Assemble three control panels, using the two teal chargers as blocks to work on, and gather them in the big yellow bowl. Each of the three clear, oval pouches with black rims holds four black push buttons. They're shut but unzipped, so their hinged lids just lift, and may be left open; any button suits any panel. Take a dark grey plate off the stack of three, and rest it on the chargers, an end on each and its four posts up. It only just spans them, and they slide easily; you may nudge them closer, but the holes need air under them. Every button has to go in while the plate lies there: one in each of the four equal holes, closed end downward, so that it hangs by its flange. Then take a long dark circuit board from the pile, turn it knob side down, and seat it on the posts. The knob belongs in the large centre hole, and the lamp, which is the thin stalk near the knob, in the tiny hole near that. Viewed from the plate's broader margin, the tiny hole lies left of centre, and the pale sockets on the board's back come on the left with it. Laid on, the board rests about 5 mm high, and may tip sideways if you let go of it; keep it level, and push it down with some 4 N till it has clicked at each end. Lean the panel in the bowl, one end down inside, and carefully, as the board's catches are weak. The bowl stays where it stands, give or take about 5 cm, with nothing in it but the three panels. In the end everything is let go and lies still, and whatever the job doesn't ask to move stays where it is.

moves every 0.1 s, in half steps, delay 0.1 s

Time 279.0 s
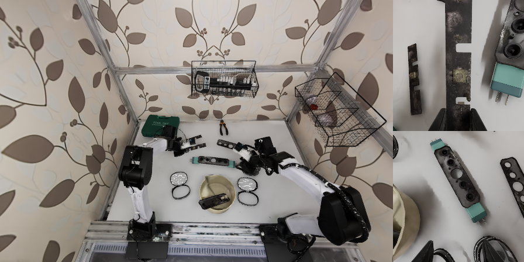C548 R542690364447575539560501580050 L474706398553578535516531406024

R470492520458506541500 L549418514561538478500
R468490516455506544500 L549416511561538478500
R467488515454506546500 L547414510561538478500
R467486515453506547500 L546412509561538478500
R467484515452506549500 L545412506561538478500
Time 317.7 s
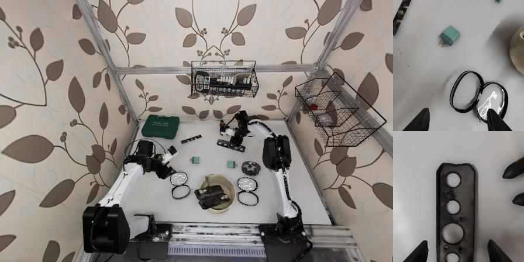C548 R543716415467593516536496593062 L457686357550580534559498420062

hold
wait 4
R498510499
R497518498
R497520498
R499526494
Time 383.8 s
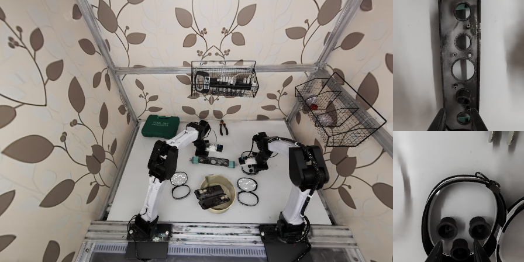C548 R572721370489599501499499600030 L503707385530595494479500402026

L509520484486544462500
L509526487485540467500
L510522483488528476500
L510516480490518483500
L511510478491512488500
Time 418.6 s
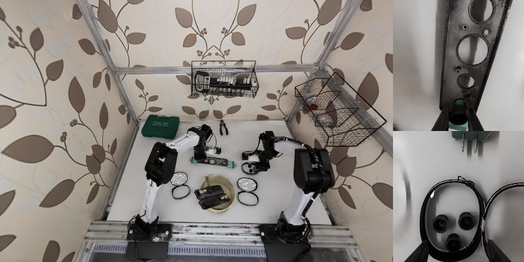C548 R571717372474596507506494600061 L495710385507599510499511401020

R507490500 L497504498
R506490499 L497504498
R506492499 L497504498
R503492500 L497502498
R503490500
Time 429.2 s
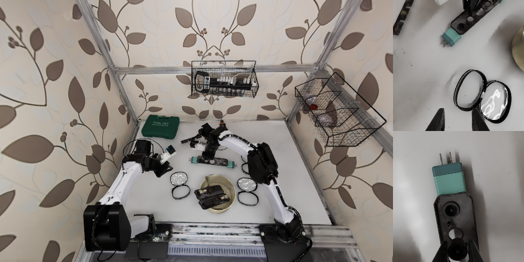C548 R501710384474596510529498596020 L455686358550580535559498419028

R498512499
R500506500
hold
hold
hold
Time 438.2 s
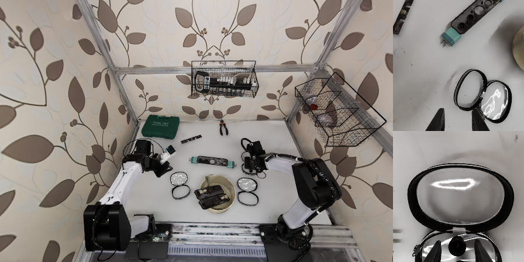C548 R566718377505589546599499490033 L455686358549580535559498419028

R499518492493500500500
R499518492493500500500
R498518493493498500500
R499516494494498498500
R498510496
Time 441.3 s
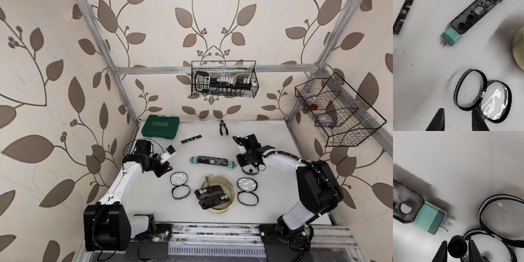C548 R549706378484589544592498539020 L455686358549580535559498419028

R428484507502438501500
R426482505502438501500
R428484504502438501500
R429484502500438503500
R430486501499438502500
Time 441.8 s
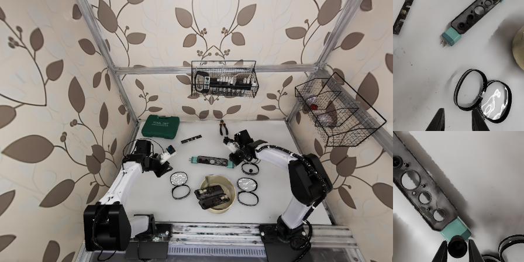C548 R535705380470589534570496571020 L455686358549580535559498419028

R431486499499438502500
R430492498500438503500
R434500496500442503500
R450502493499454504500
R466512492498468503500
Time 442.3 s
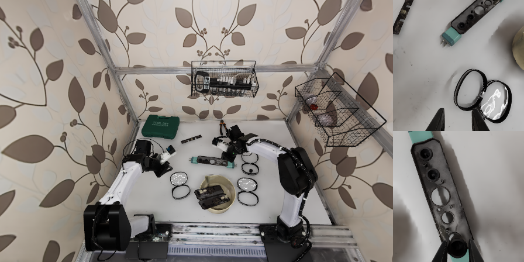C548 R524705381462589524545496589020 L455686358549580535559498419028

R478514493499478504500
R481516496499484504500
R481514499498486506500
R480514500500488507500
R480512503500490507500
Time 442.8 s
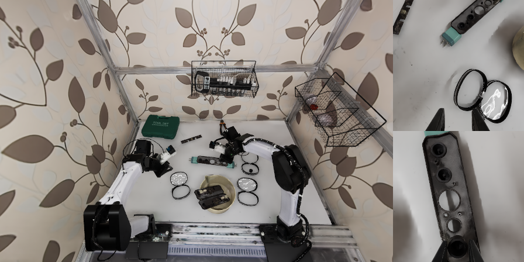C548 R522709380461590518535497594020 L455686358549580535559498419028

R479510505501490508500
R480510503501490508500
R482506501501492508500
R483502500500492507500
R486500499500494507500
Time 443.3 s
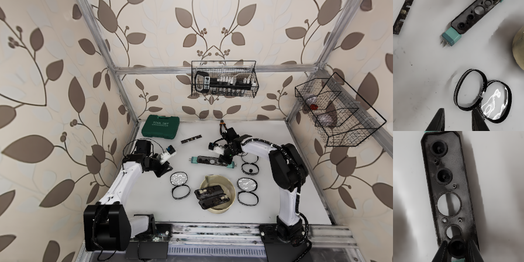C548 R521712381460590517533496594020 L455686358549580535559498419028

R487500498498494506500
R487498498500496507500
R487498498500496507500
R488498499499496504500
R494500498
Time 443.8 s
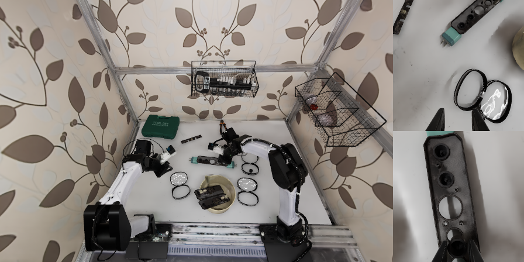C548 R520712381458589517531497595020 L455686358549580535559498419028

hold
hold
R499494502
R500496503
R500496503
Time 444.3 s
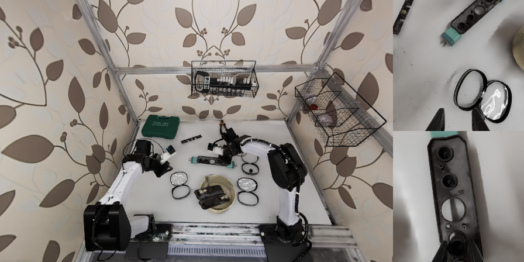C548 R519712380457589516530498595020 L455686358549580535559498419028

hold
hold
hold
hold
hold
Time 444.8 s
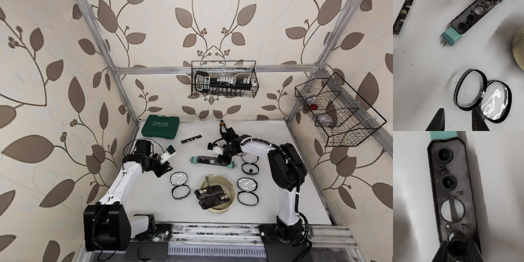C548 R519712380457589516530498595020 L455686358549580535559498419028

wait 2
R501506498
R501512496497500500500
R501512496
R501514496
R501512496
R501510496497500500500
R501510496
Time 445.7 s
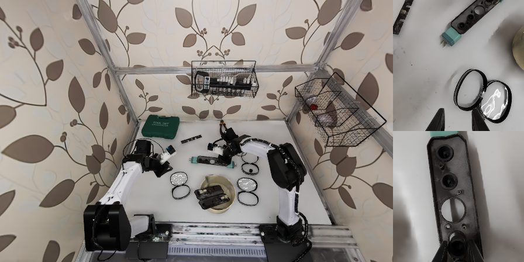C548 R519713380458589515530498595020 L455686358549580535559498419028

R502510497
R501506498
R501506498
R501506498
R501504498
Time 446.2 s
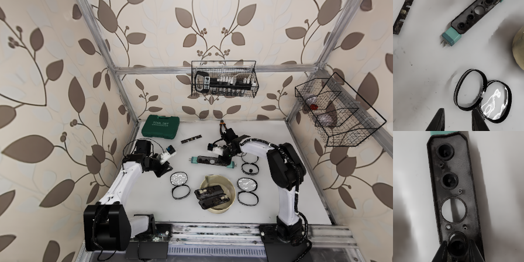C548 R519713380458589514530499595020 L455686358549580535559498419028

hold
hold
R501504498
R501504498
R502502497
R501502498
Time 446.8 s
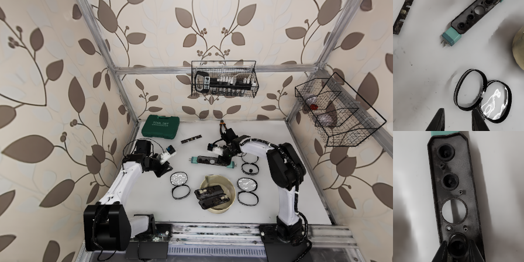C548 R519713380457589514530499595020 L455686358549580535559498419028

hold
hold
hold
R500500500501500498515
R500500500501500498515
R500500500501500498509
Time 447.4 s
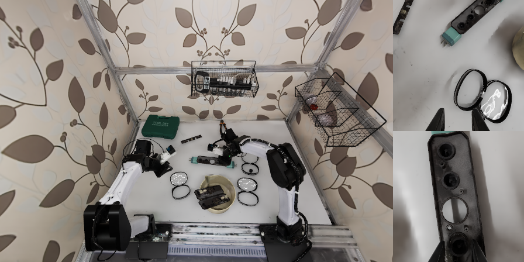C548 R519714380457589514530500595034 L455686358549580535559498419028

hold
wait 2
R506474502504504501500
R512446504508508503500
R533432499506524502500
R550418497504538501500
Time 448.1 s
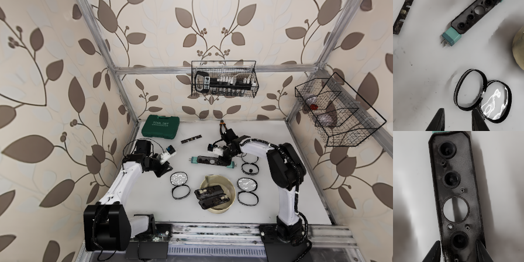C548 R519713379457589514530499595034 L455686358549580535559498419028

R564432495501550498500
R571458495497556498500
R575484493492558497500
R575496493492560497500
R572490496495560496500
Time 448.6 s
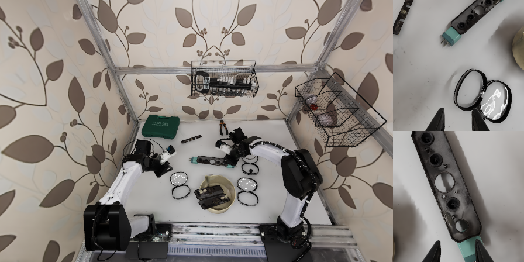C548 R530707376464591522554501584034 L455686358549580535559498419028

R572484501500562497500
R569480504502562497500
R571482505502562497500
R572484503502562497500
R573486502501562498500
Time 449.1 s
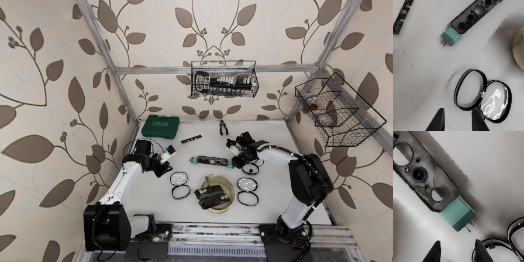C548 R544709373477594527580503561034 L455686358549580535559498419028

R573486499501562498500
R572488501502560497500
R569494501502558497500
R563498502502552497500
R555498503502546497500
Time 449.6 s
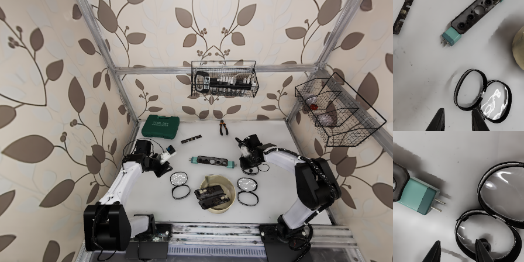C548 R556712371488595528595503531034 L455686358549580535559498419028

R541498505505536496500
R531498508507528498500
R527498507507522498500
R526496509507520498500
R523496509507518498500
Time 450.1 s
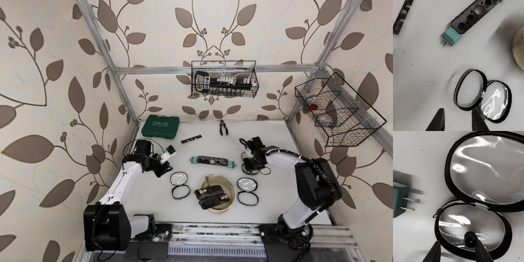C548 R562715370494596527599502514034 L455686358549580535559498419028

R521498508507516498500
R521500508507516498500
R520500507505514496500
R516496509505512496500
R513492509505510496500
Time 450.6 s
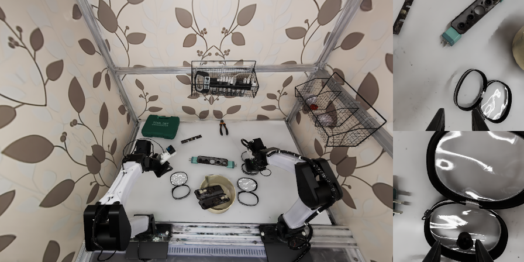C548 R564717369496596527600502508034 L455686358549580535559498419028

R513492509505508496500
R513492509505506496500
R511492508505506496500
R510492507505506496500
R506494505
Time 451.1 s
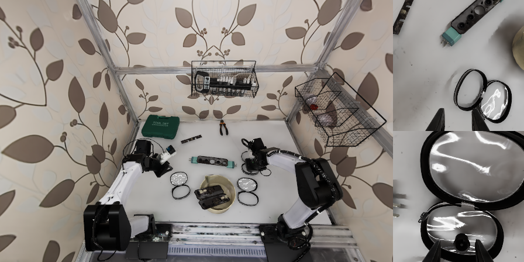C548 R565717370498596529600501506034 L455686358549580535559498419028

R503494502
R502494501
R499494502
R499494502
R499496502
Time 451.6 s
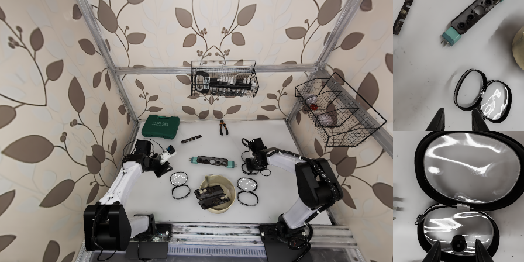C548 R566716370499596530600499504034 L455686358549580535559498419028

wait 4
R500508497497500500500
R501514496494500501500
R500518493493500500500
R502524491491500498500
R501530488488498499500
R502534487487498498500
R502532487488498499500
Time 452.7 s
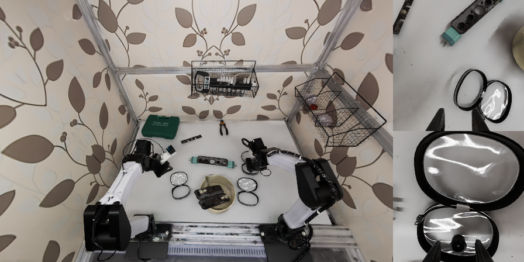C548 R566717370499596529600499504034 L455686358549580535559498419028

R503526490490500500500
R500520493491500498500
R499518494493498500500
R499518494493498500500
R499516494493498500500
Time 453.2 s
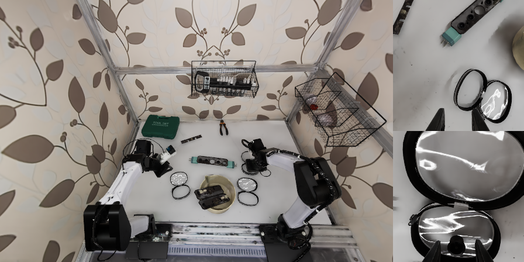C548 R567719369500596527600499504034 L455686358549580535559498419028

R498514496494498501500
R497506498
hold
hold
hold
R499500502500500500495 L500498500500500500510
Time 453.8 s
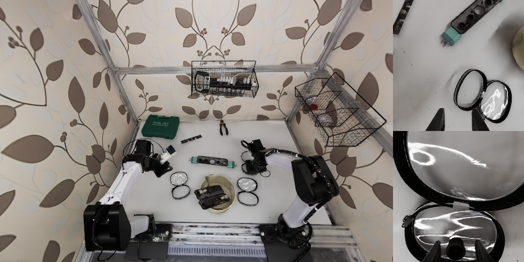C548 R567720369501597525600498504034 L455686358549580535559498419028

R499498502500500500495 L500500500500500500510
R499498502500500500494 L500500500500500500505
R499498502500500500494
R499498502500500500494
R499498502500500500494
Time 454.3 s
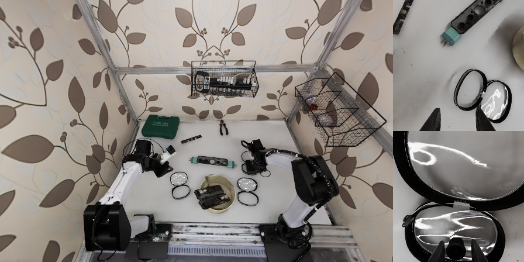C548 R567720369500597525600498505025 L455686358549580535559498419037

R499500502500500500494
R500500500500500500494
R500500500500500500494
R500500500500500500495
R500500500500500500495
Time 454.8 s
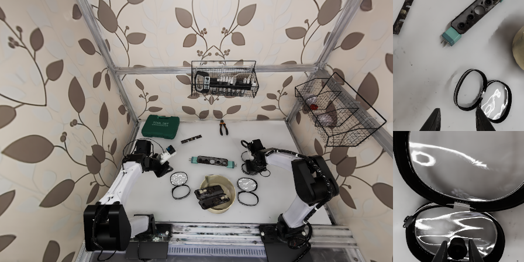C548 R567720369500597525600498505020 L455686358549580535559498419037

R497474508509500502507
R494448515516498505500
R480422517516486505500
R466402522516474505500
R464412518512470501500
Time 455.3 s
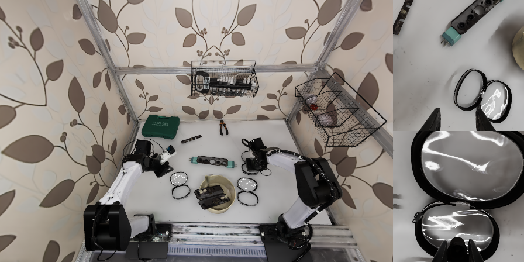C548 R565713372498595530600500508020 L455686358549580535559498419037

R455438507506460499500
R450460498500452497500
R444476498500446497500 L505506524499504502500
R440484503500442497500 L508514546499506504500
R444500501498446496500 L511520573500508507500
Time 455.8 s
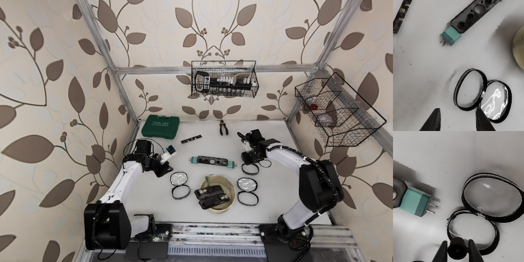C548 R557703375491594532595499532020 L455688359549581533559497419037

R448506499495450496500 L515516588504510511500
R456504500497456498500 L514512595507510510500
R456500502498458499500 L512514598508510513500
R457500501500458500500 L512516598506510512500
R454500501500458500500 L513520597505510514500
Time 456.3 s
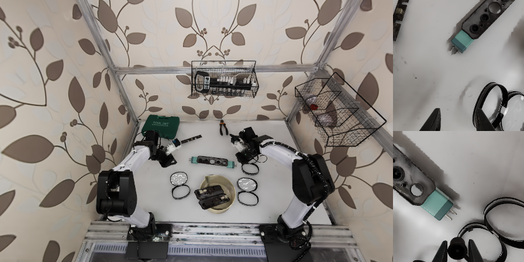C548 R549704376485595526582498557020 L458694374547584526555495417037

R467502498500470500500 L510512567506508509500
R467502498498470499500 L510512564504508511500
R464502498498468499500 L509514569502508511500
R456502502498462499500 L513522587501510513500
R467502498499470502500 L509522559500508510500
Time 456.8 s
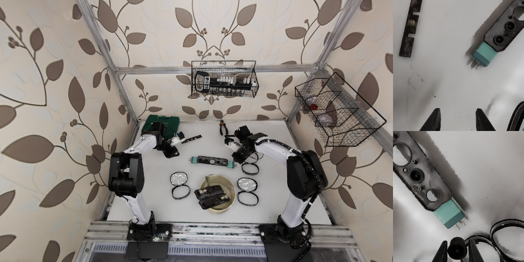C548 R542705378481596522568497573020 L460698392544587524551498414037

R466502495497470500500 L508524550497508510500
R466502495497468500500 L508522556496510512500
R456502500498462499500 L513524579496510512500
R454504498498460499500 L515534581493512512500
R455508497497460500500 L512540568489510514500
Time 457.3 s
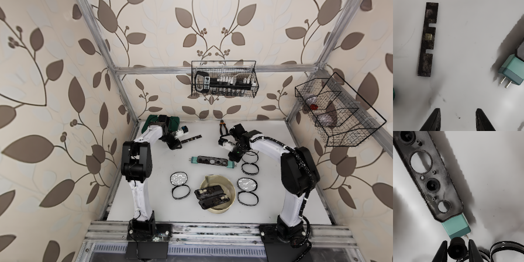C548 R536705379478596519555496584020 L462702405541589522547500412037

R461508496497462500500 L510536557489510514500
R468508493497470500500 L508528536491508513500
R474514491497476500500 L507524525492508511500
R477520491497482500500 L506520519491508508500
R482522491497484500500 L506518522495506506500
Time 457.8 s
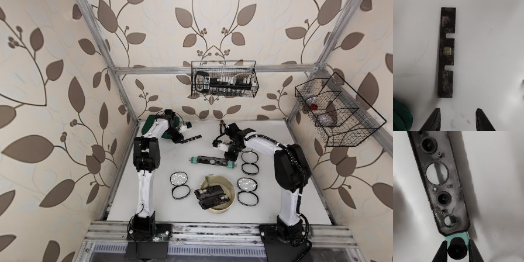C548 R531707380476596514538496592020 L465706419536591518543500410037

R482522494496486502500 L505520516495506506500
R482516497498488503500 L504520508494504505500
R481512499499490504500 L506518509494504505500
R481510499500492503500 L506518509495504506500
R481510499500492503500 L504518508495504506500
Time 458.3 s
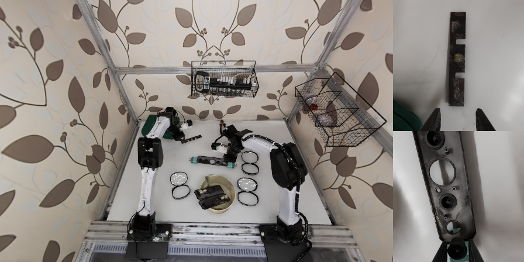C548 R530710379477597511533497594020 L465708424535592517542501409037

R481512499500492503500 L505520506495506506500
R484510498500494503500 L505518504495504504500
R486506499500494503500 L502518497495504504500
R487504498 L503516490495504504500
R488504496 L503514492495504504500
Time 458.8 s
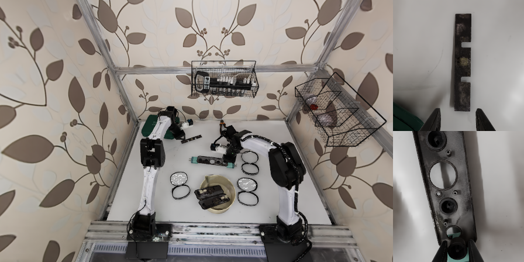C548 R529712380476597511531497595020 L465708425535592516542501409037

R488502496 L504514495
R488502496 L504512495
R488502496 L502512494
R492502497 L501508496
L500504500
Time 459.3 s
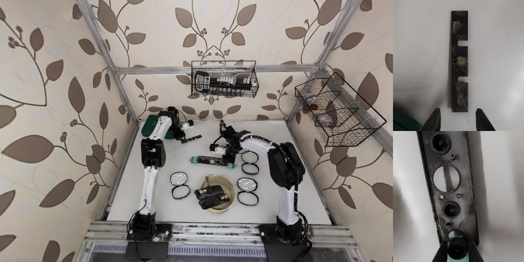C548 R528712379476596510529497596020 L466710424534593514540499408037

hold
hold
hold
L500496503
hold
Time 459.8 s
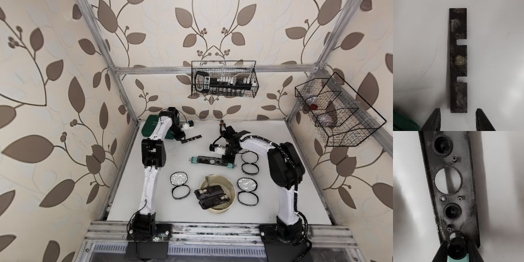C548 R528712379475596510529497596020 L466710424533593513540499408037

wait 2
R501504498497500500500
R501508498
R501510498
R501510498
R502510497497502498500
